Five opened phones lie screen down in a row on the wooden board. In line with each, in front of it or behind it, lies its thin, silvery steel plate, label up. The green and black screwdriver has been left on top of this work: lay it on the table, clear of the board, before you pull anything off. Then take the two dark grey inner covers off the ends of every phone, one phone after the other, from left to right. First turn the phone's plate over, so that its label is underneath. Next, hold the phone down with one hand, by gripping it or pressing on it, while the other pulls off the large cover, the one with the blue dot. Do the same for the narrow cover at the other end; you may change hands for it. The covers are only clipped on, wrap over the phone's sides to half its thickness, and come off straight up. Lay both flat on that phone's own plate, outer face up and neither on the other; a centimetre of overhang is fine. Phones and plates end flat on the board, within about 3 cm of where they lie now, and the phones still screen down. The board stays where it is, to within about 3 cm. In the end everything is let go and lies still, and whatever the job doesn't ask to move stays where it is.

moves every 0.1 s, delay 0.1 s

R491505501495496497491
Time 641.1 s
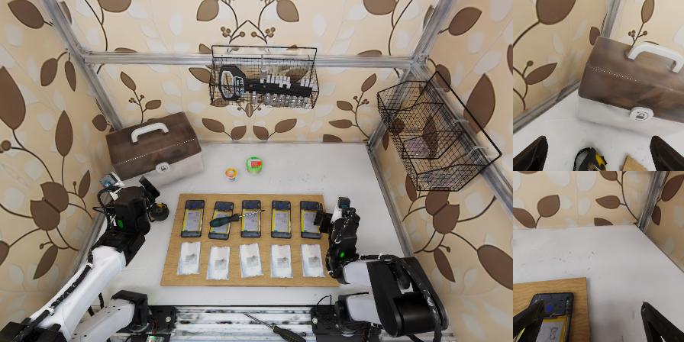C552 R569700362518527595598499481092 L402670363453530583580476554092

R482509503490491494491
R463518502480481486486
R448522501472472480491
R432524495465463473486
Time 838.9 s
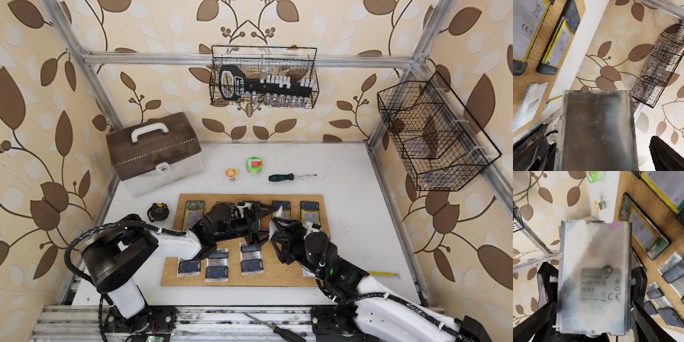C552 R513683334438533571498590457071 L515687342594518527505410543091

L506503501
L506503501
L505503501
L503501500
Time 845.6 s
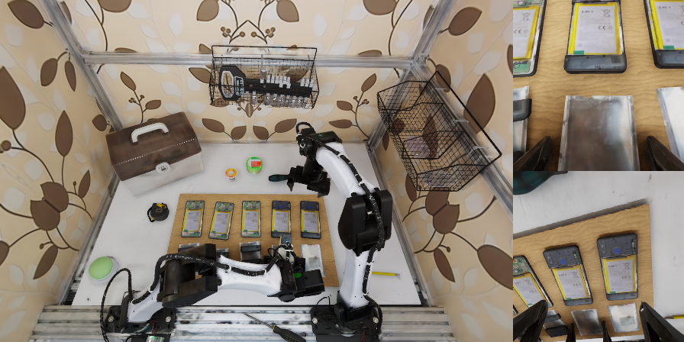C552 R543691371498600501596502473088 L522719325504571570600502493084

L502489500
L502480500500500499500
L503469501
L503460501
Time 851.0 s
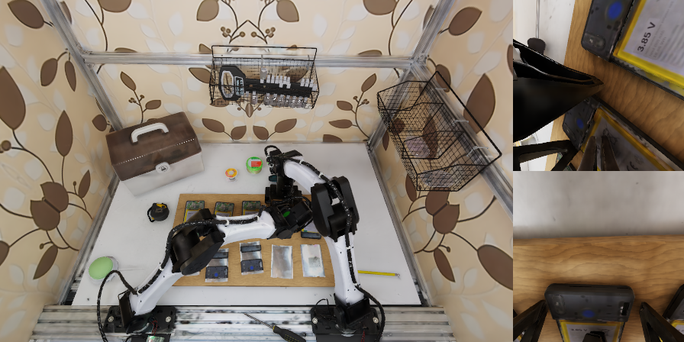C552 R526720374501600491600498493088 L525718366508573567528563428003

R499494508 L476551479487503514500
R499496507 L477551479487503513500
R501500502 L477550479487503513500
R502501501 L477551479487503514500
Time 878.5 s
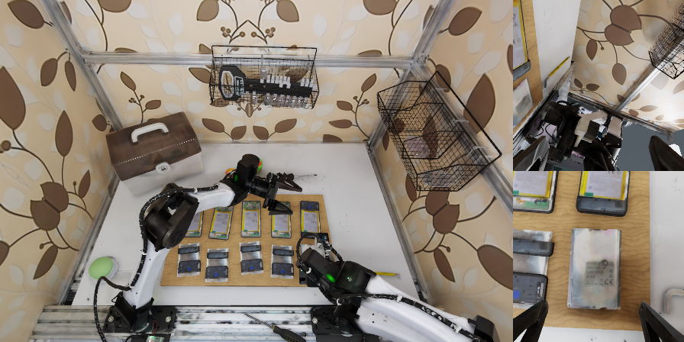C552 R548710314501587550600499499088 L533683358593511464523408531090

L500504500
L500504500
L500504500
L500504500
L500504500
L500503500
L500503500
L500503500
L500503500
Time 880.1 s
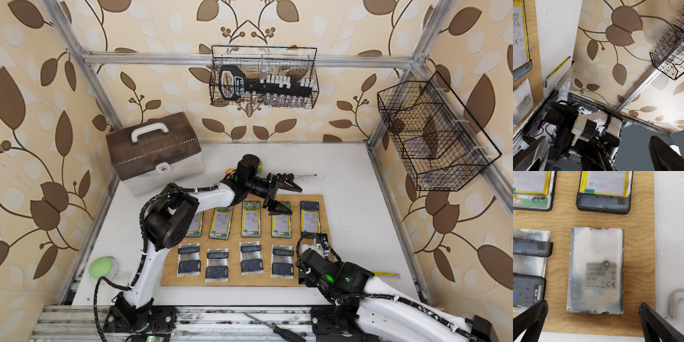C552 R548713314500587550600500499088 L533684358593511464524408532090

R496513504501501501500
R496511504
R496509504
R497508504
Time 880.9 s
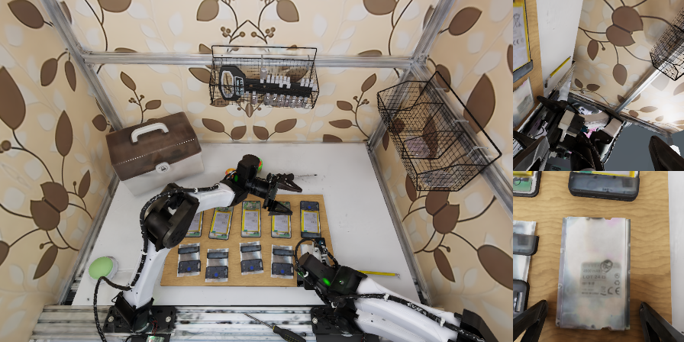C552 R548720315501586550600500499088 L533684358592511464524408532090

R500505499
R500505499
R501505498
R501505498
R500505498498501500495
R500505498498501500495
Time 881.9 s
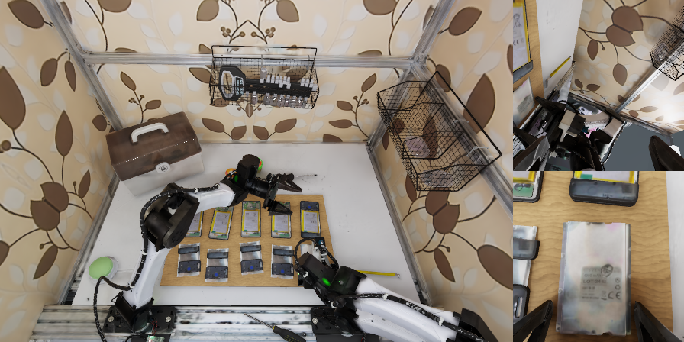C552 R548720316501585552600500498076 L533684358592511464524408532090

R501504496497500500491
R501504496497500500491
R501504496497500500495
R501504496497500500495
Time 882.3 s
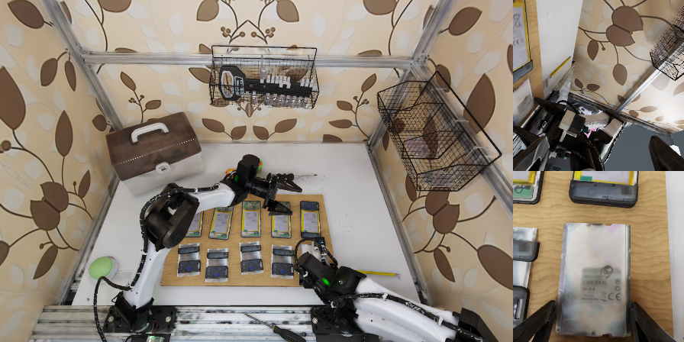C552 R548720316501585553600500498071 L533684358592511464524408532090

R501504496497500500495
R501504496497500500506
R501504496
R501504496
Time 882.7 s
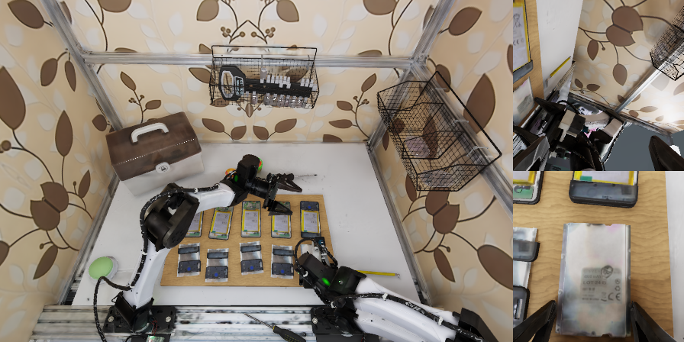C552 R548720316501585553600500498071 L533684358592511464524408532090

R501504496
R501504495
R501504495
R501504496
R497493505503501502500 L501500500
R493482515509502504500 L502500500
R492476515509502504500 L503499499
R492470514508501505500 L505499498501500499500
R494462513508502504500 L506498497
R496457511507503504500 L507498497
R495460513508509511500 L508498497
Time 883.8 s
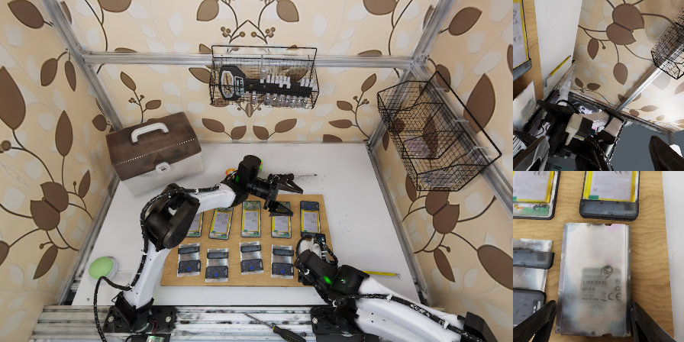C552 R546715318498583556600504498071 L534684356592511463524408532090

R493464516509516518500 L508498498
R493463522512526531500 L509498499
R490459528514533541500 L509498499
R488450535518538552500 L509498499
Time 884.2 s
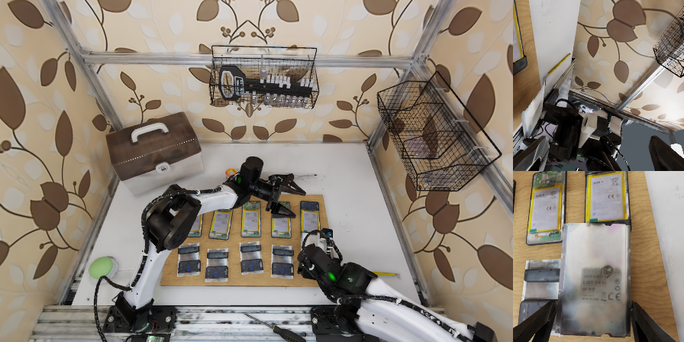C552 R545708321494580560596521483071 L535684354592511462524408531090

R486445538519539559500 L509498500
R488443538520536562500 L509498500
R490442537520534564500 L509498500
R493443534520528564500 L509498500
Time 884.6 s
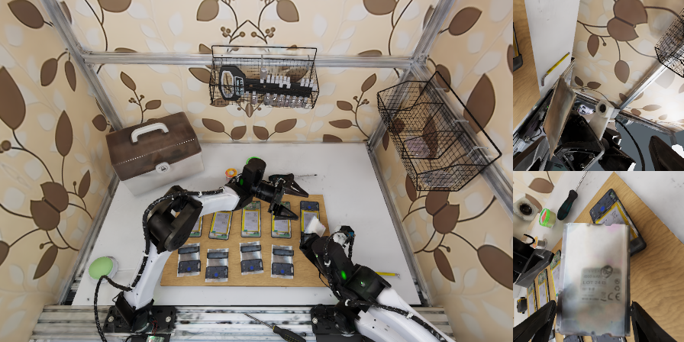C552 R543696330482563576560568458071 L537684353592511462524408531090

R494440532520524563500 L509497500
R496443527520518556500 L508498500
R497447522519514548500 L507498500
R500458515515510533500 L506498501501498499500
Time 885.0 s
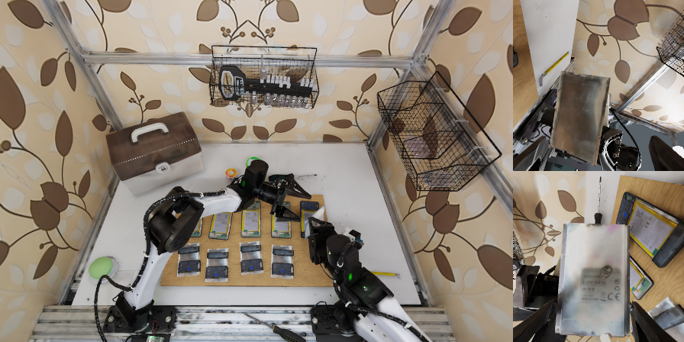C552 R543687338475541588504591459071 L539684351592511461524408531090

R504468511511508521500 L504498502
R504473507509505513500 L503498503
R503478505508504508500 L503499504
R501480503507502506500 L503499504
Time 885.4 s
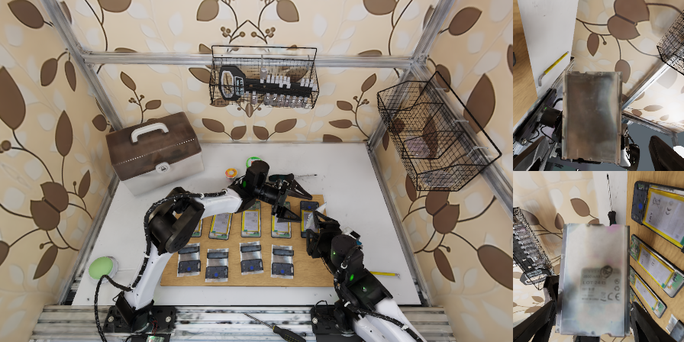C552 R543683341475532591484592464071 L540684350592511461524408531090

R501481503507502504500 L503498504
R501481503507502504500 L502498503
R501481503507501503500 L502499502
R502483503506502503500 L501499501
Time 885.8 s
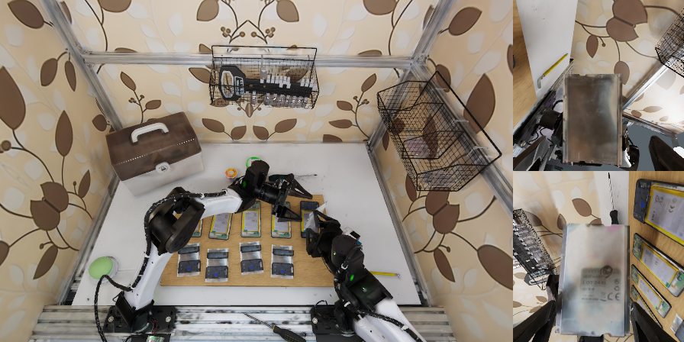C552 R543682341474530592481592465071 L540683351592511463523408531090

R502487502504501502500
R502491501
R501493501
R501495501
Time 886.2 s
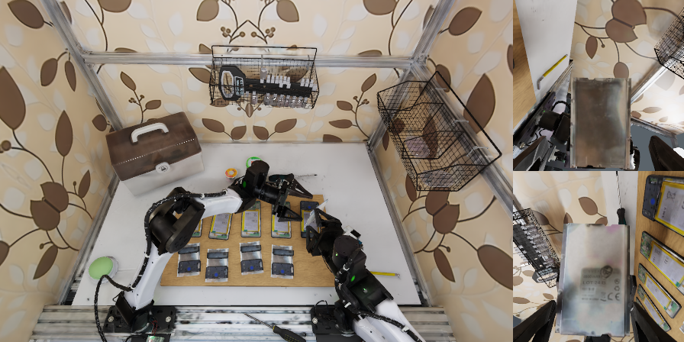C552 R543679341474526593479593469071 L540683351592511463523408531090

R501495501
R501496501
R500497500
hold
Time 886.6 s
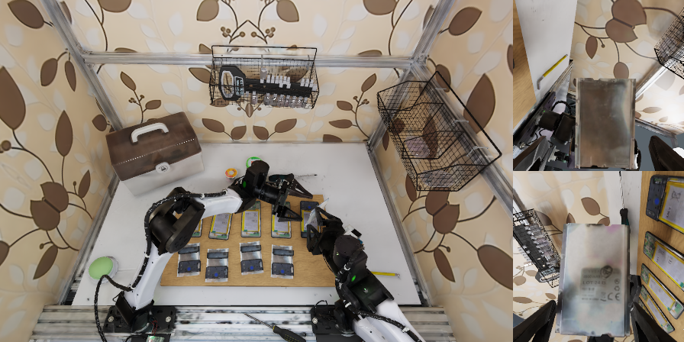C552 R544678341475525594479593470071 L540683351592511463523408531090

hold
R499502500
R499502500
R499502500
R499502500
R499502500
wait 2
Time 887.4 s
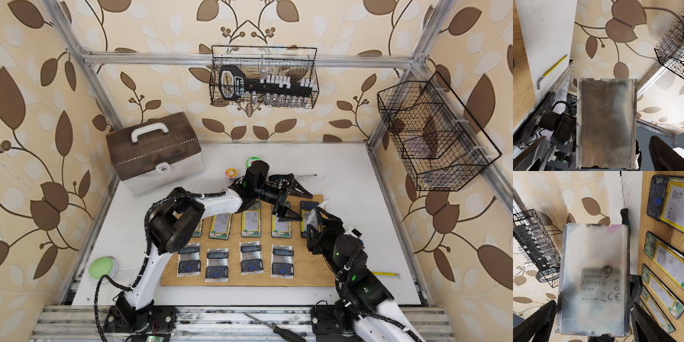C552 R544678342475525594479593470071 L540683351592511463523408531090

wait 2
L502499500
L504498500
L509497499
L512497498
L514498496
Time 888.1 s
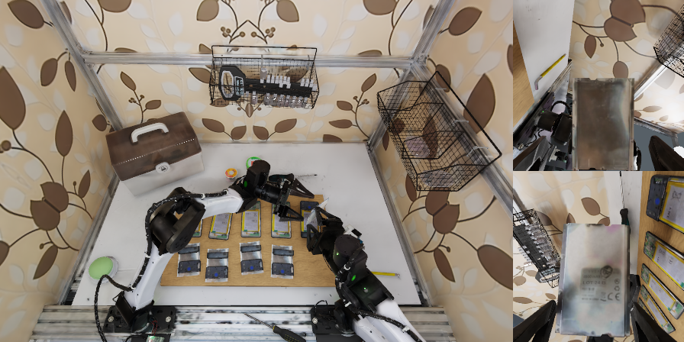C552 R544678342475525594479593470071 L542682351592510463522407529090

L513500494499499501500
L512501494
L510502494
L509501496
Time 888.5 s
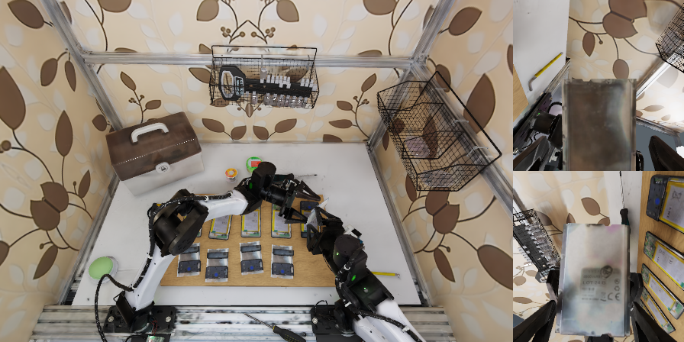C552 R544678342475525594479593470071 L546681348592510462522407529090

L508500496
L507500497
L505500498
L503500500
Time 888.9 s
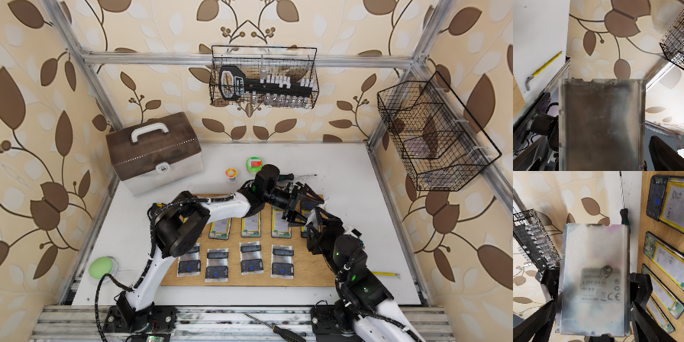C552 R544678342475525594479593470071 L548682345592511462523407529090

L502499502
L501500503
L501499503
L501499503
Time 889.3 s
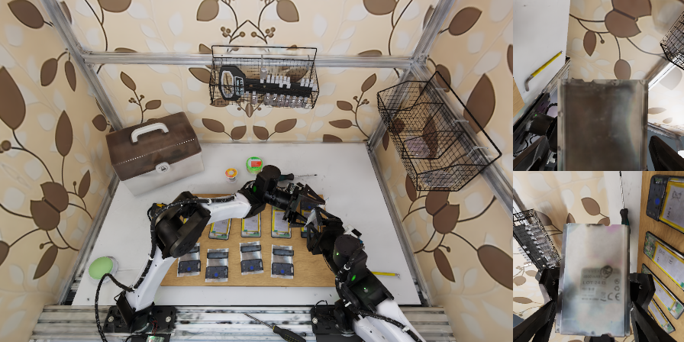C552 R544678342475525594479593470071 L549682345592511462523407530090

L501499503
L500499502
L500499502
hold
hold
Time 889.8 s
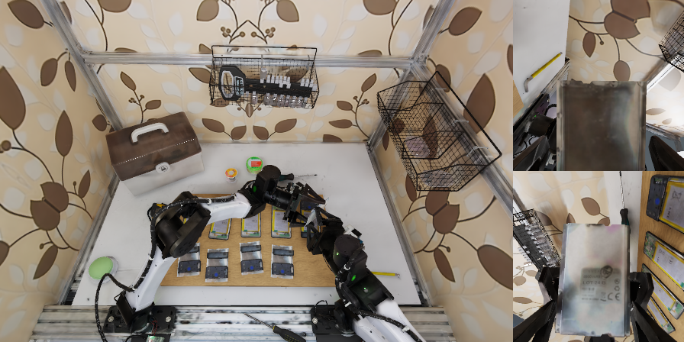C552 R544678342475525594479593470071 L549682345592511463523407530090

hold
L500500501500500500495
L500500501499500500495
L500500500499500500491
L500500500500500500491
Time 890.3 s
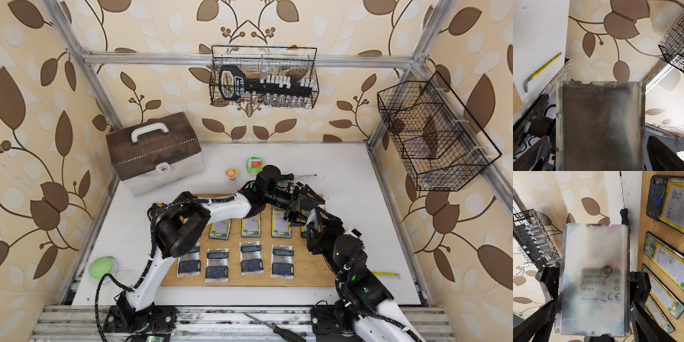C552 R544678342475525594479593470071 L549681345592511463523407530085

L500501500500501500491
L500501500500501500491
L500501500500501500491
L499501499500501500491
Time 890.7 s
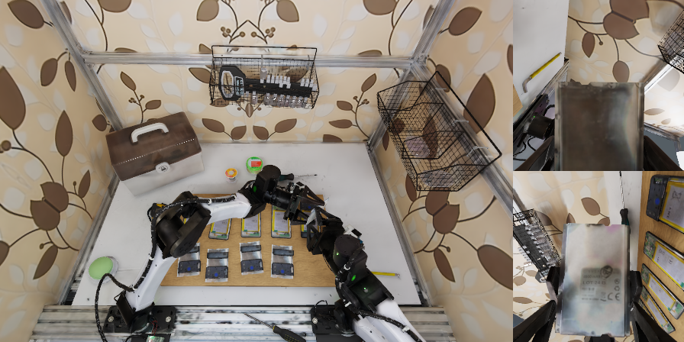C552 R544678342475525594479593470071 L549681346592510463522407530073

L499501499500501500491
L499500499500501500495
L500500498500501500495
L500500498500501500495
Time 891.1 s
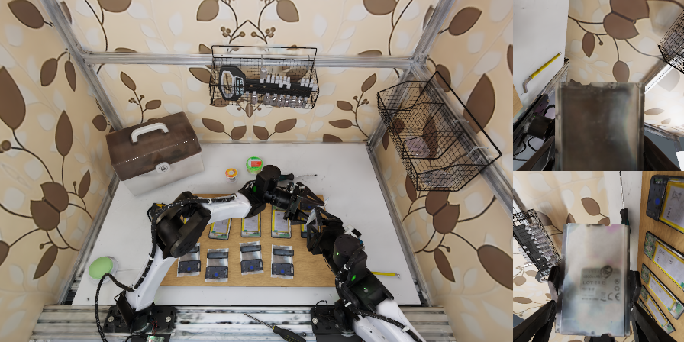C552 R544678342475525594479593470071 L549681346592510463522407530071

L500500499500501500506
L499501499
hold
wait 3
R500500499500500500514
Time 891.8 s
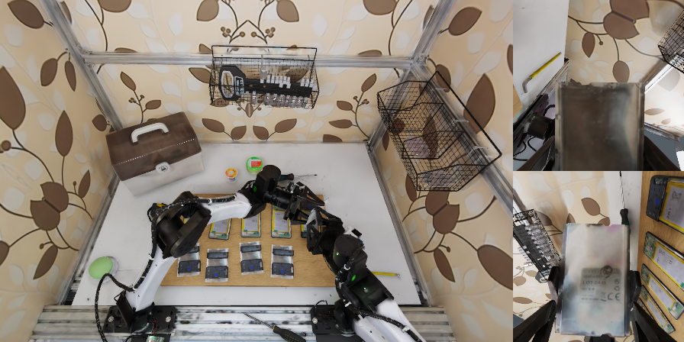C552 R544678342475525594479593470071 L549681346592510463522407530071

R500500500500500500514
R500500500500500500510 L499500499
hold
R503496494 L495499502
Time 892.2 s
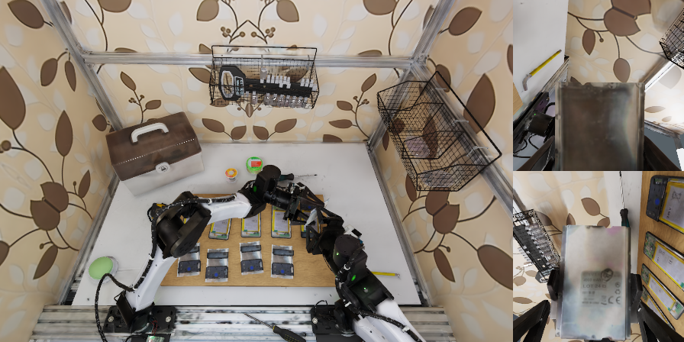C552 R544678342475525594479593470084 L549681345592510461523407530071

R506492489501501500500 L491498503
R511490479 L490499505499497502500
R514490473 L491497508499495504500
R516506477493501492500 L494505506498491513500
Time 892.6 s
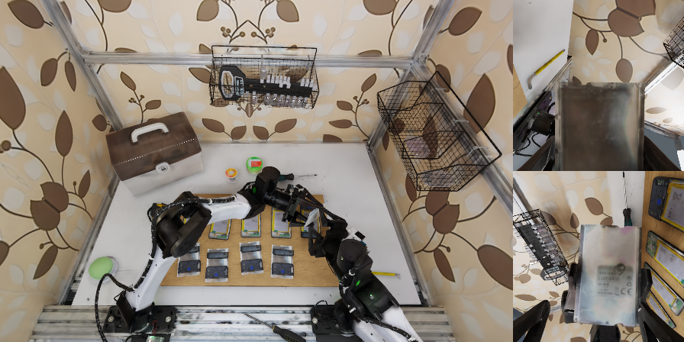C552 R546675338475522594477593472084 L548684345591511461525408531071

R515522483484500483500 L496514502497488523500
R522530491475502473500 L495525493501485535500
R531529495470503467500 L493532487506484543500
R538522500466502465505 L490534480516488549500
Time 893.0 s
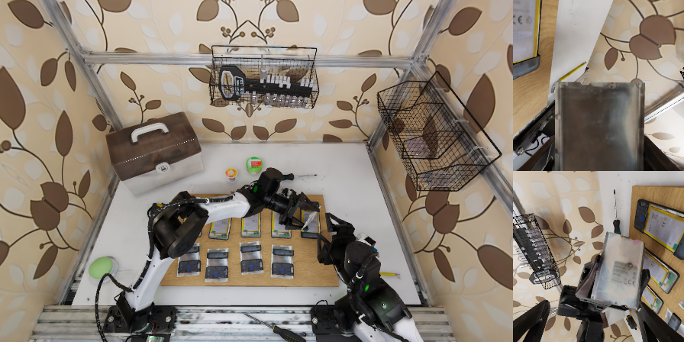C552 R552677334482536591490592461084 L546693345590531469542418539071

R540517503463499466505 L483537478524491553500
R537516508461494471500 L474531482535496555500
R533516511459489476500 L466530485542500556500
R528517514460483483500 L464532488549505556500
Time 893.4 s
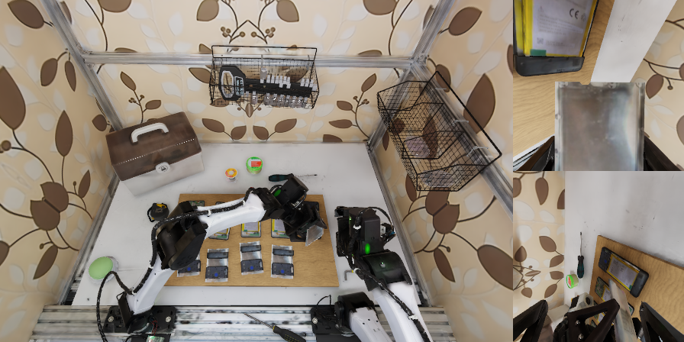C552 R566680339506570572514571430088 L549698336568572485573436524071

R524515516462479488500 L463538490553509556500
R519513521466476493500 L470541488552511551500
R515512525470475497500 L479535489549512543500
R512510525477478499500 L489527495538509528500
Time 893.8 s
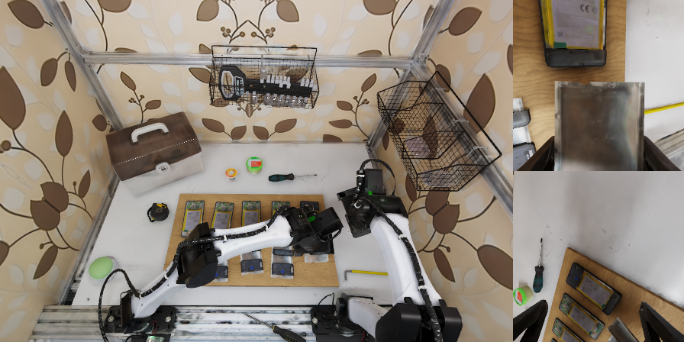C552 R575684349508591541533536413088 L549707326532593518595470489071

R511510522482483501500 L497520501528505516500
R506507510489489501500 L495515508517501508500
R504503503494494500500 L494514514510498503500
R501501495496497500500 L491512514507497503500
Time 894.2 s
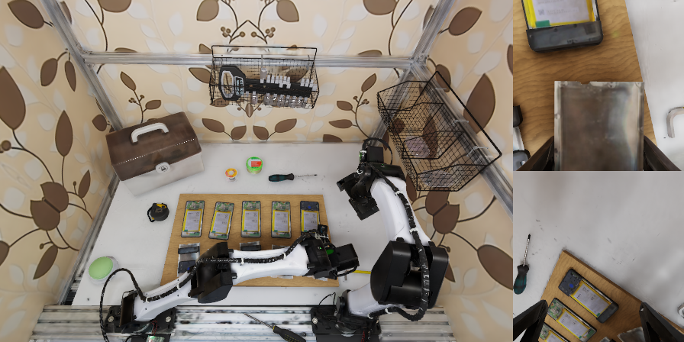C552 R579686359505596528547523414088 L550716319520591535596489474071

R500501494497499501500 L487511511505497505500
R500501495497500501500 L490501511505497503500
R500502495497500501500 L491499512505497503500
R500501495 L491499511505497503500
